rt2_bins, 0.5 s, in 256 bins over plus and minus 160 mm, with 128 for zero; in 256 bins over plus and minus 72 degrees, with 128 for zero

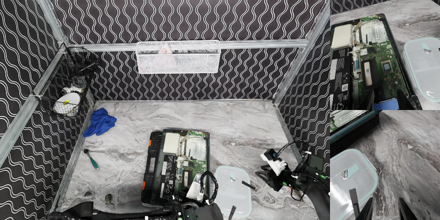R 259 -311 114, 56 48 -68, 61 -79 -5, 36. L 173 -26 164, 76 -26 -60, -36 -93 -5, 36. Camera -67 60 902, 65 3 -76, -1 -100 -4

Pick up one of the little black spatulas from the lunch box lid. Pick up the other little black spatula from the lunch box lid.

0 96 134 124 127 125 157 157 71 55 97 126 134 119 157
